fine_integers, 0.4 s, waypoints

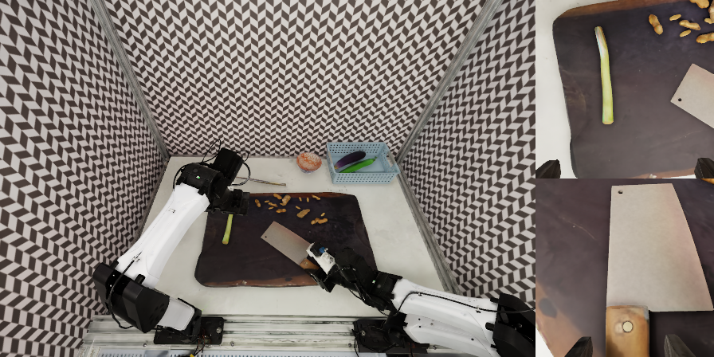R 181 -76 71, 48 60 -64, 78 -62 0, 50. L 295 193 245, 34 -4 -94, -10 -100 1, 90. Camera -101 74 865, 63 0 -77, 1 -100 1
18121,-7615,7112,-22989,-11134,-10795,5026,29498,19269,24546,30637,-1491,5424,8964

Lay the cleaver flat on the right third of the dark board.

18374,-7133,4699,-22640,-11223,-11041,4956,29498,19269,24546,30637,-1491,5424,8958
